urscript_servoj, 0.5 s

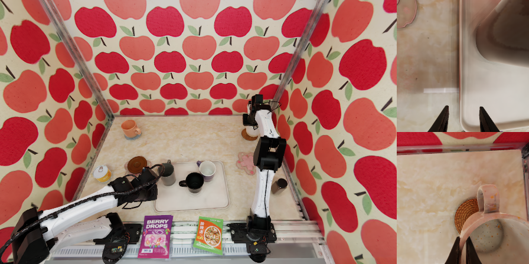R joints -7 134 128 -56 0 -4, 566 -371 119, 46 -5 -88, -5 -100 3, 9. L joints -49 59 35 -48 -8 -52, 155 163 64, 31 -14 -94, 5 -98 16, 36. Camera -126 -50 868, 64 -1 -77, -1 -100 1
servoj([-0.1235, 2.3454, 2.2363, -0.9713, -0.0078, -0.0725]) # right
rq_move(230) # right
servoj([-0.8495, 1.0247, 0.6156, -0.8412, -0.1467, -0.9107]) # left
rq_move(156) # left

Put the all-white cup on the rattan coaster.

servoj([-0.1264, 2.3386, 2.1042, -0.8033, -0.0527, -0.0694]) # right
rq_move(255) # right
